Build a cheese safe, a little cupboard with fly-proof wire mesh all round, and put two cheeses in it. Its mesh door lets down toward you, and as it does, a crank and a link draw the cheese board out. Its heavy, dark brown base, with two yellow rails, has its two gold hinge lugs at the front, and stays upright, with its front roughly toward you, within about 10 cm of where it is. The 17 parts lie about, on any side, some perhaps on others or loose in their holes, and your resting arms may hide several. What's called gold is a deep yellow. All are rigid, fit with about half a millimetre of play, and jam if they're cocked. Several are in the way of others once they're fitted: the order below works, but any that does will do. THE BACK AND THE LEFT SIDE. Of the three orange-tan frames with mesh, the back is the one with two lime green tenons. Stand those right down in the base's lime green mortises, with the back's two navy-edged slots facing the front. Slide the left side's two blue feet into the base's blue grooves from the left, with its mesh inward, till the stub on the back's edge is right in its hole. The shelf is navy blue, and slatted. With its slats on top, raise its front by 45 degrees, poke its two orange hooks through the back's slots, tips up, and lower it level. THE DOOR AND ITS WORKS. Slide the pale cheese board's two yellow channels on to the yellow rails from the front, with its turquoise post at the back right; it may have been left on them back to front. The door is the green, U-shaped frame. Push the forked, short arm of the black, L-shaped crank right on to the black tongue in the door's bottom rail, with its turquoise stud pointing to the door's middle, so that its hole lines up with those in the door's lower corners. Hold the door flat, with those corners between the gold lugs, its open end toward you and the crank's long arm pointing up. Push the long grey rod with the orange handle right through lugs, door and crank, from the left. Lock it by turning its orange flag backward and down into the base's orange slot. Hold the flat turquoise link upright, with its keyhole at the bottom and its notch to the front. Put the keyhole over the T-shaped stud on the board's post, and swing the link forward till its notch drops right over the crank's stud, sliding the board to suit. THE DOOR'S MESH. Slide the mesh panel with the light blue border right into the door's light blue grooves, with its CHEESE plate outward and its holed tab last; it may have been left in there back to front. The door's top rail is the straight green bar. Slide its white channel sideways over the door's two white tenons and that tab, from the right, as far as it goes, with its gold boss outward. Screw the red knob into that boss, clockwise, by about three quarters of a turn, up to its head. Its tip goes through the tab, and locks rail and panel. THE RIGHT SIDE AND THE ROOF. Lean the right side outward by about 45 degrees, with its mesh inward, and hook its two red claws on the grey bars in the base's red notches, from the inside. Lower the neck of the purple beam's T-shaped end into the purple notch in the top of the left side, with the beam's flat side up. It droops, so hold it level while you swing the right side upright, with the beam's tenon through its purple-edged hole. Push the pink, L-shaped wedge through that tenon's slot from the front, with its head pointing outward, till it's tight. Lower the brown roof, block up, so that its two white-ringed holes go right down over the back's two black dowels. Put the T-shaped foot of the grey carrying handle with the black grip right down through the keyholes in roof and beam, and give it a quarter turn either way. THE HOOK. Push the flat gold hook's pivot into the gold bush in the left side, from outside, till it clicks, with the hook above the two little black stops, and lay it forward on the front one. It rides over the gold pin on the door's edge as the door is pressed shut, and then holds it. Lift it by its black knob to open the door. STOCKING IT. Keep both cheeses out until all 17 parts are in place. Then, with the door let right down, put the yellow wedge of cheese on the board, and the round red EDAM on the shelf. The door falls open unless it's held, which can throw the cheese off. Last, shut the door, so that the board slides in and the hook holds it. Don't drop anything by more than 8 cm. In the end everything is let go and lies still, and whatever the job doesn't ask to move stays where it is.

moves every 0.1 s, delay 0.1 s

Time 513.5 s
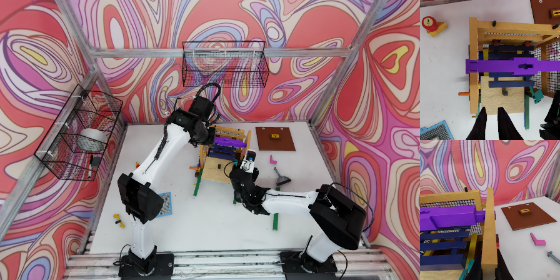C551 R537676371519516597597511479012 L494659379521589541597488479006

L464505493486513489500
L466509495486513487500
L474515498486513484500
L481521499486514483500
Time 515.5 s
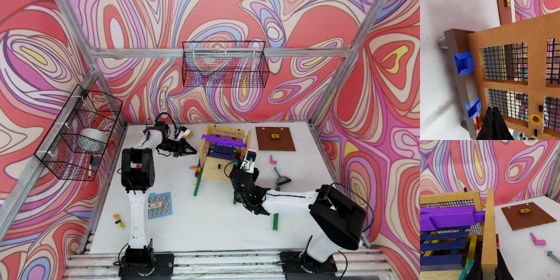C551 R537676371519516597597512479012 L483699393590544502544413478000

L517505504501500496500
L510502501
L507502498
L507502495498500498500
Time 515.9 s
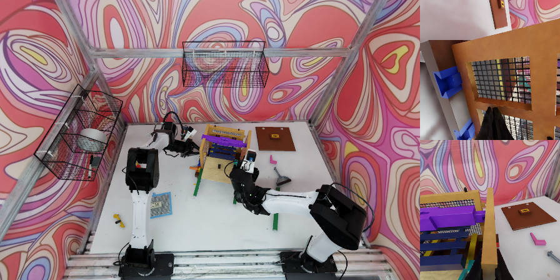C551 R537676371519516597597512479012 L490700394591541503540412476000

L507501494498501498500
L510497493499502497500
L511496492499503497500
L513496491499503497500
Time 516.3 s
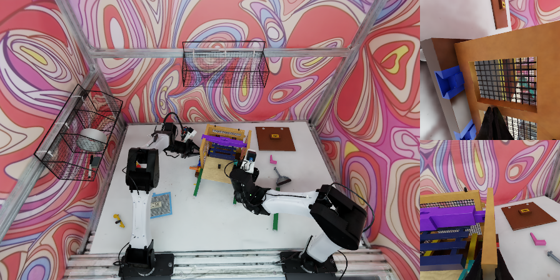C551 R537676371519516597597512479012 L490701394592540502540411478000

L514495490499504497500
L514495490499504497500
L514495490500504497500
L509496493500503497500
L506497494500502498500
L503497495
L502498496
L499498497501501499500
L497499499
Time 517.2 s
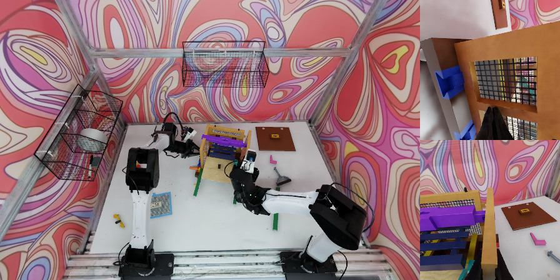C551 R537676371519516597597512479012 L490701394592540502539411478000

L494499500501500500500
L494500500
L495500500
L496500500
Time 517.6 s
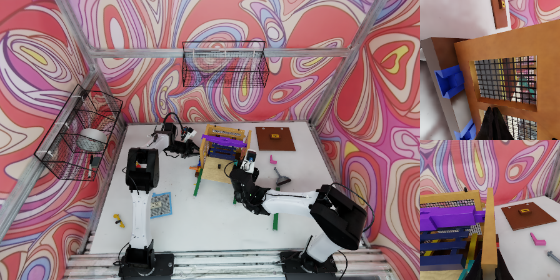C551 R537676371519516597597512479012 L490701394592540502539411478000

L497500500
L498501499
L498501499
L498501499
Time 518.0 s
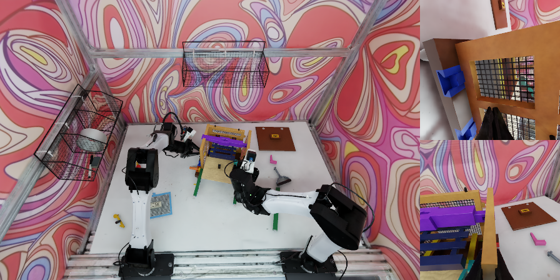C551 R537676371519516597597512479012 L490701394592540503539411478000

L498501499
L499501499
hold
hold
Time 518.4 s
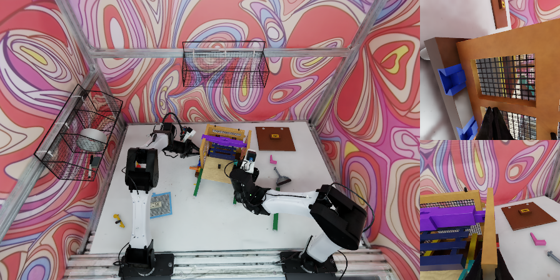C551 R537676371519516597597512479012 L489701394592540502539411477000

hold
hold
L489494493502500501500
L477488486503500503500
L474485484504500503500
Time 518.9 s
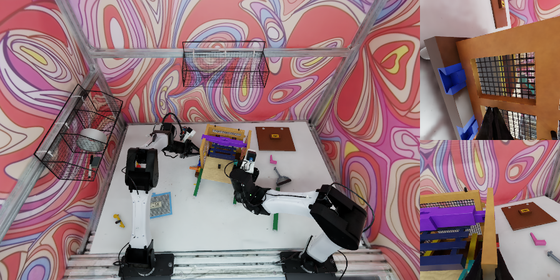C551 R537676371519516597597512479012 L488701393592540502539411477000

L476472468508501506500
L482460455513502510500
L485453444518503513500
L486451444521503515500
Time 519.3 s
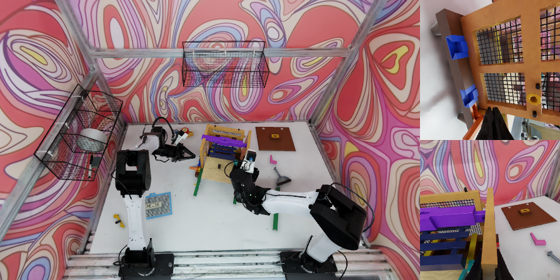C551 R537676371519516597597512479012 L480696384590543505542413474000

L485458446523503517500
L484466447522502518500
L483472448522500519500
L483473450522499519500
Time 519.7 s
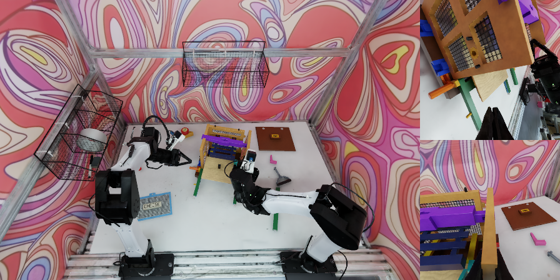C551 R537676371519516597597512479012 L477680366585551512551427454000

L485476452522498518500
L486478455522497518500
L487483458521496517500
L488485461521495516500
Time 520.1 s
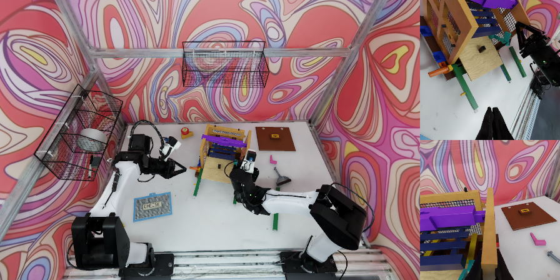C551 R537676371519516597597512479012 L474669350577558526560447440000

L489487467521494515500
L491489470521493515500
L493493479519493513500
L493496488516492510500
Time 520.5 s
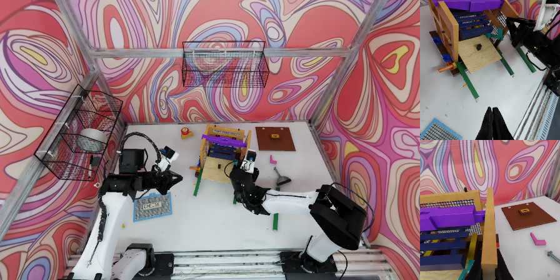C551 R537676371519516597597512479012 L473662335569559543567472431000

L493499496512491508500
L493500500510491506500
L494499502510492505500
L496500504513491505500
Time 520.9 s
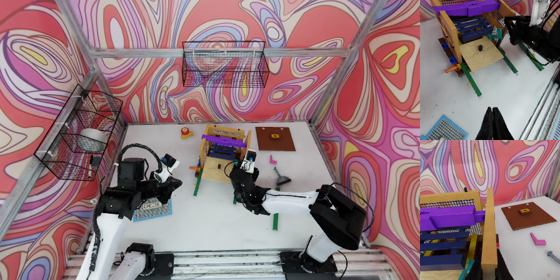C551 R537676371519516597597512479012 L473661332565558549569482430000

L499500505517490505500
L500500507517489505500
L496496511514489503500
L492492515510489501500
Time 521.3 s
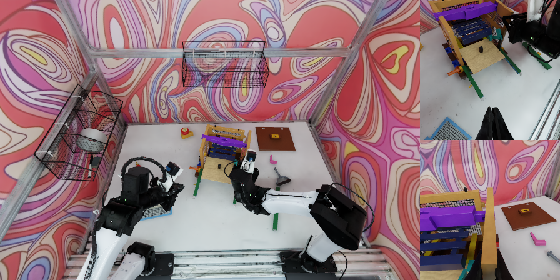C551 R537676371519516597597512479012 L475662329562554557570494429000

L491495515507490500500
L492497511505492500500
L493498510505493500500
L494497509505493500500
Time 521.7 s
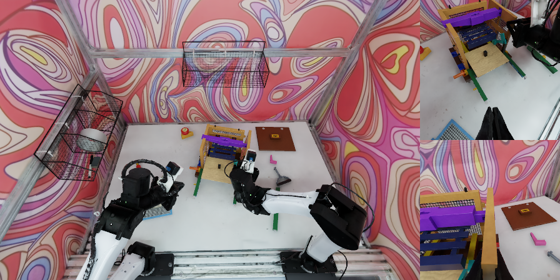C551 R537676371519516597597512479012 L474661331559553560573496432000

L495497507504495500500
L497496504503496500500
L498497502
hold
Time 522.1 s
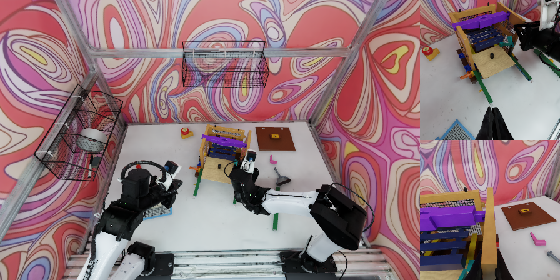C551 R537676371519516597597512479012 L473661333556551565577498436000

hold
hold
L501501499
hold
L501501499
L501501499
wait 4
R498500501499500498490
R496500501499500496490
R494500501499500495490
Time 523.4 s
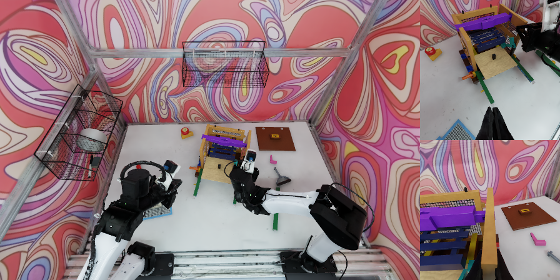C551 R537676372519516597597511479012 L472660333555551566577499437000

R492500501499500494490
R491500501499500493490
R491501501499501493490
R491501501499501493490
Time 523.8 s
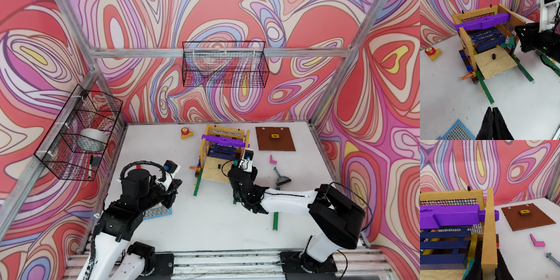C551 R535676372519517597598507480012 L472660333555551566577499437000

R490501501499501493490
R493501501499500495490
R495500501499500496490
R497500500
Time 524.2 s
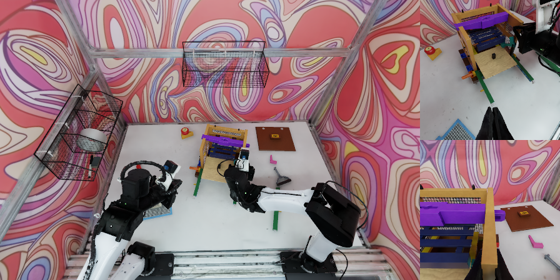C551 R533676372520517597598501479012 L472661333555551566577499437000

R497500500
R497500500
R497500500
R498500500
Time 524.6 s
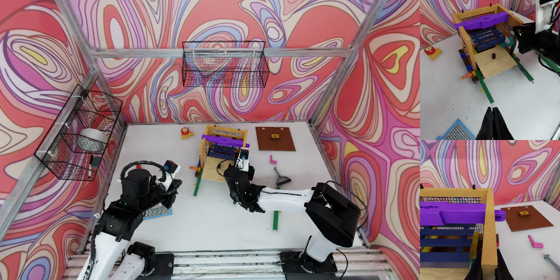C551 R533676372520517596598501480012 L472661333555551566577499437000

R498500500
hold
hold
hold
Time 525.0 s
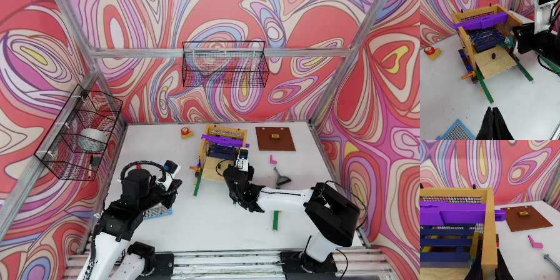C551 R533676372520517596598500479012 L473661333555551566577498437000

hold
hold
R499500500500500499527
R499500500500500499527
R500499500501500501520
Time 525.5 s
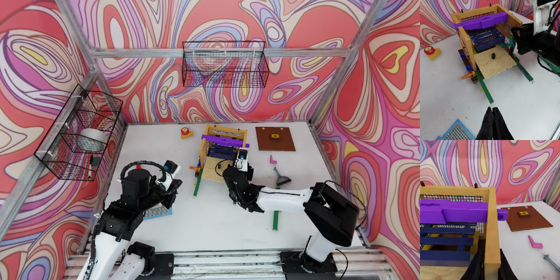C551 R531678372518519597598495482037 L473661333555551566577498437000

R505494502503503504500
R506492503504504506500
R506493502504504506500
R503490487503503505500
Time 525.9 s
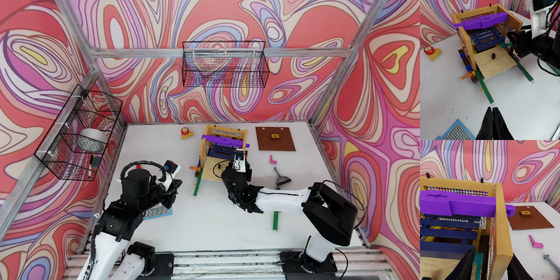C551 R531678372518519597598494483038 L473661333555551566577498437000

R500489472502503503500
R499488459
R508488458495500494500
R521492463490500487500
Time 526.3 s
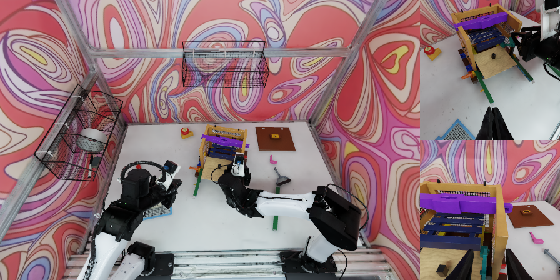C551 R528675364516518597599498484038 L473661333555551566577498437000

R532498476486500481500
R535502484484500478500
R532505490483497477500
R530507493481495477500
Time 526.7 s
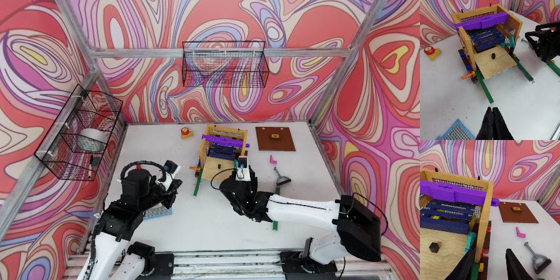C551 R534673357517526595598483487038 L473661333555551566577498437000

R528507494480493478500
R526506495479492479500
R524507495479490480500
R524508495478490480500
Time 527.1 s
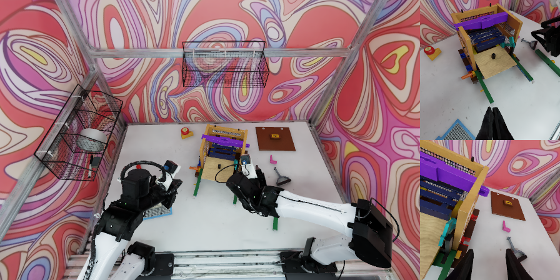C551 R542674357519538590593463496038 L473661333555551566577498437000

R524508496477488481500
R523508496477488482500
R523509496477487484500
R522510496476486485500
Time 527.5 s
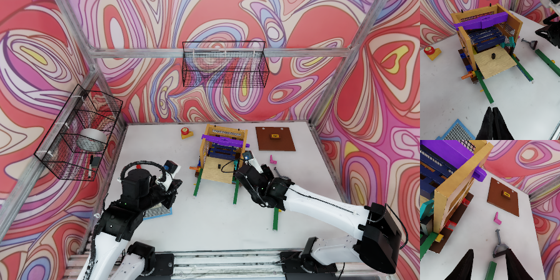C551 R549676358520552583585449512038 L473661333555551566577498437000

R522510496476485487500
R521510497475484489500
R520510496475483491500
R519511497475482492500
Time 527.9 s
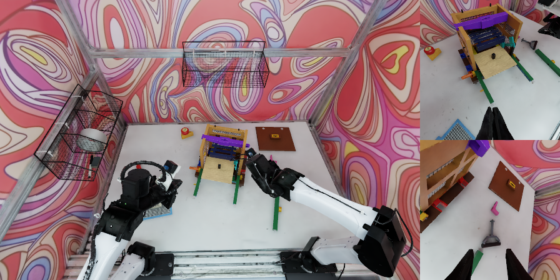C551 R558678360519569570576444534038 L473661333555551566577498437000

R518513497475481494500
R518515497474481495500
R517518498473480496500
R516520498473479498500
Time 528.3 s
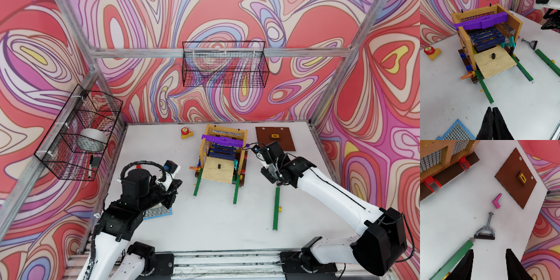C551 R565680362515580559569449551038 L473661333555551566577498437000

R516521498474478501500
R515521498474478504500
R515520499475477507500
R513520500476477510500
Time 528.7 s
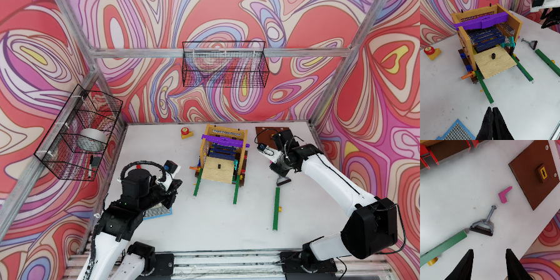C551 R573684366508591541561463570038 L473661333555551566577498437000

R513521500478477514500
R511522500479477516500
R510522501482478519500
R508521502484479522500
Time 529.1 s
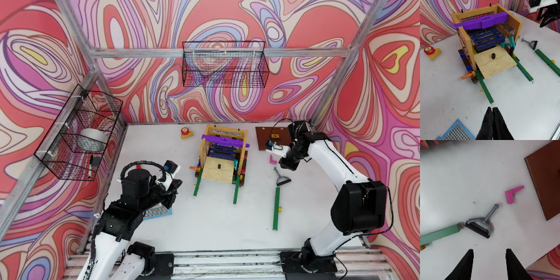C551 R582690371493597524551483584038 L473661333555551566577498436000

R508521504487480525500
R507520505489481527500
R505520507492483529500
R503519508494485530500
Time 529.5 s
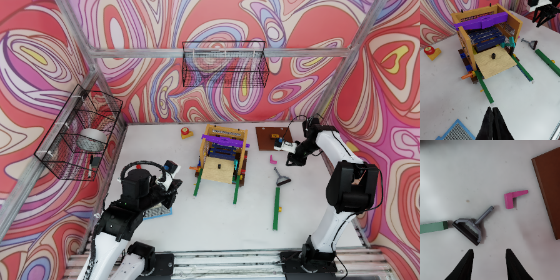C551 R591698380470595512539501592038 L473661333555551566577498436000

R501518509497487531500
R498515508499489529500
R494510504499492526500
R490506502500494522500
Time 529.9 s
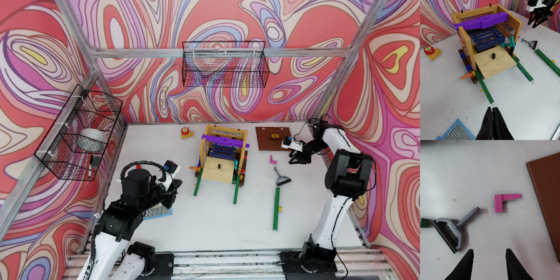C551 R596706387450586509530507595038 L473661333555551566577498436000

R489503501500496519500
R489503500499497517500
R490503499498498516500
R492503497497499515500
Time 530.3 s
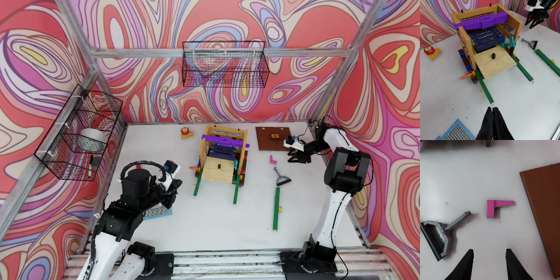C551 R596708391441580511525505597038 L473661333555551566577498436000

R493503495496500514500
R492502495496500513500
R492502495496500512500
R492502495495500512500
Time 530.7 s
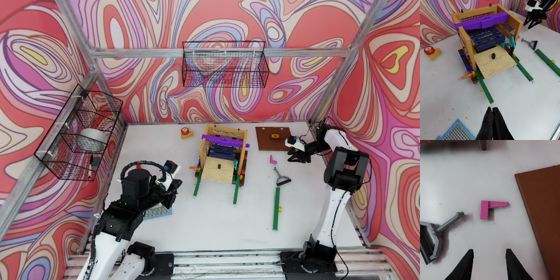C551 R597710393437577513525504597038 L473661333555551566577498436000

R492501493495500511500
R492500491494500510500
R491499488494500509500
R491498489494500509500
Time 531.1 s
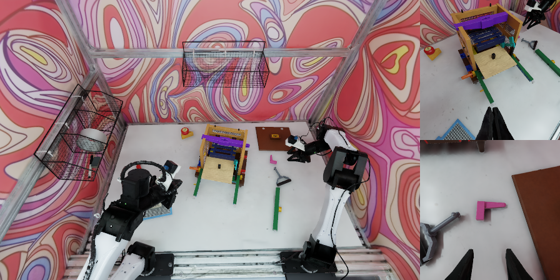C551 R597711394435575513524504597038 L473661333555551566577498436000

R491499488493501509500
R491499488493501509500
R492500489494501507500
R494500492495500505500
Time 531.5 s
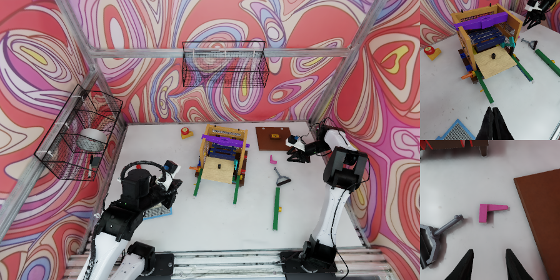C551 R596710393432573512524507597038 L473661333555551566577498436000

R496500494497500503500
R498501496497500502500
hold
hold
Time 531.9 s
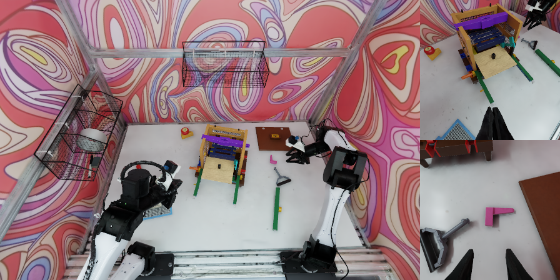C551 R595710391429570509524511596038 L473661333555551566577498436000

hold
R501499501
R501499502
R501499501
R501499501
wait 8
R491508502
R483515503
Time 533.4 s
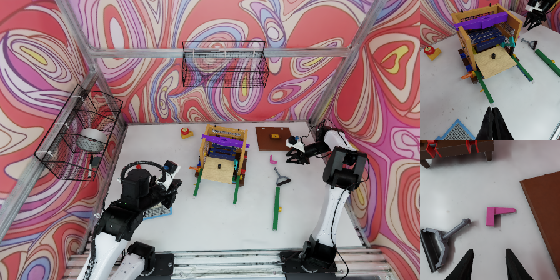C551 R595711391429570510524511596038 L473661333555551566577498436000

R478519503
R480512504
R482508506
R486507505
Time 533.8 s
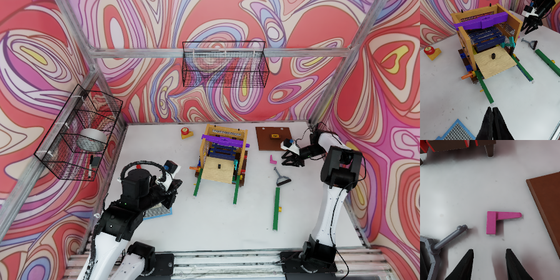C551 R590716392430571508523512597038 L473661333555551566577498436000

R487508503
R487507502
R487505502
R490503501
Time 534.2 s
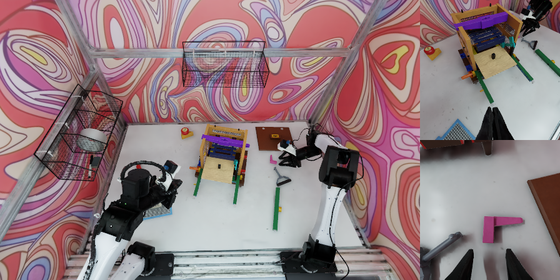C551 R588719392430571509524511596038 L473661333555551566577498436000

R490502501
R489502501
R488504500
R488504500
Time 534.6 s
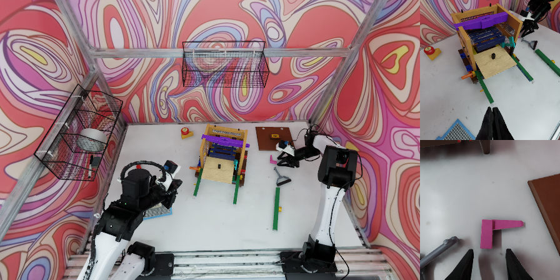C551 R586721393430571510524510596038 L473661333555551566577498436000

R490502500
R493500499
R493500498
R493500497
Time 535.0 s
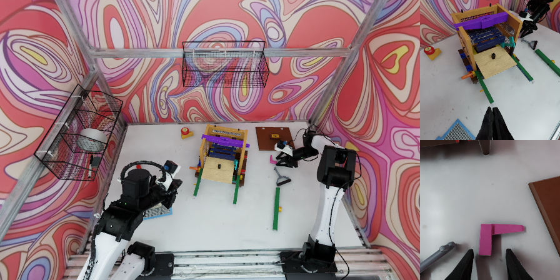C551 R585721393430571510524510596038 L473661333555551566577498436000

R494499498
R495499498
R497499498
R498500498
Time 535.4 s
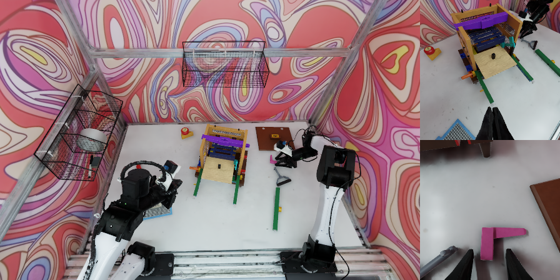C551 R584721393429570510525511596038 L473661333555551566577498436000

R501500499
hold
R502500500
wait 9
R501500500501500499463
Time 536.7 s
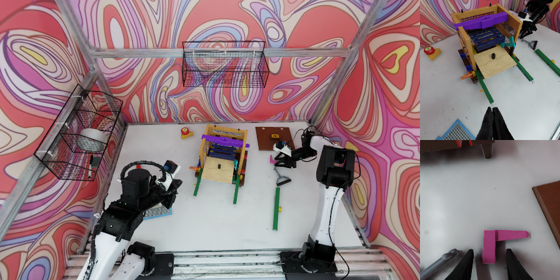C551 R583721393429570510524511596038 L473661333555551566577498436000

R501500500501500499463
R500499500501500500485
R500499500501500501489
R499499500501500501489
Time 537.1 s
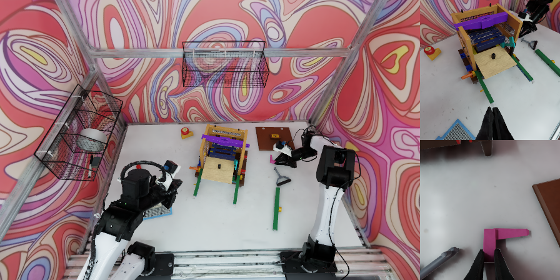C551 R584722393430571509525511596013 L473661333555551566577498436000

R499499500501500501489
R499495500
R500491501
R500482502
R500474502
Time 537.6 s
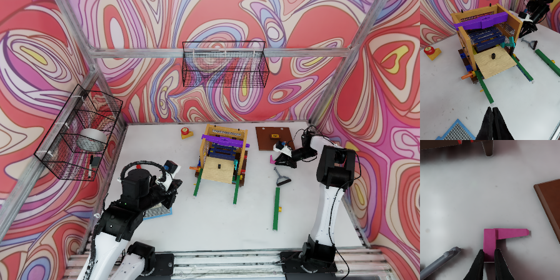C551 R584721392430571509525512596013 L473661333555551566577498436000

R500464502
R500457503
R499466503
R499478501
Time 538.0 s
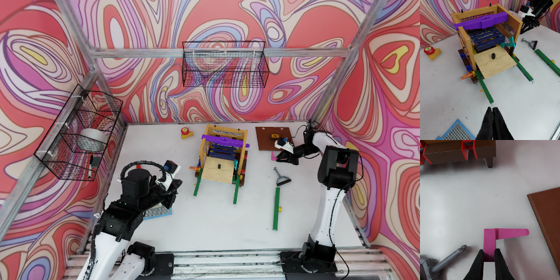C551 R584713393431571510525510596013 L473661333555551566577498436000

R499490500
R499495500
R499495502
R499495502
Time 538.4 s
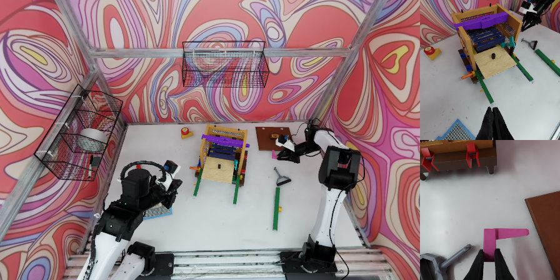C551 R584710392431571510524511596013 L473661333555551566577498436000

R500496503
R500498502
R499499502
R499500501
